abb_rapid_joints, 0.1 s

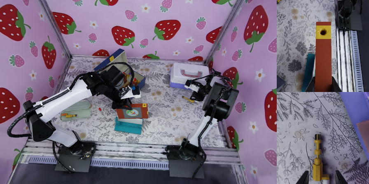R joints -24 111 76 -50 -22 -83, 361 -397 56, 22 31 -93, 86 -52 4, 39. L joints -47 82 81 -61 30 32, 160 7 249, -11 -63 -77, -99 -1 15, 20. Camera -194 -42 911, 56 1 -83, 4 -100 1
T_ROB_R: MoveAbsJ [-23.6,110.8,75.8,-50.4,-22.1,-82.6], vmax, fine, tool0;
T_ROB_R: g_MoveTo 38.6;
T_ROB_L: MoveAbsJ [-47.0,81.9,80.6,-61.4,30.1,31.6], vmax, fine, tool0;
T_ROB_L: g_MoveTo 19.9;

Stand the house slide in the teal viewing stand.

T_ROB_R: MoveAbsJ [-24.0,111.7,76.4,-52.8,-23.2,-82.9], vmax, fine, tool0;
T_ROB_R: g_MoveTo 37.7;
T_ROB_L: MoveAbsJ [-48.3,81.6,75.8,-59.7,24.2,37.5], vmax, fine, tool0;
T_ROB_L: g_MoveTo 0.0;
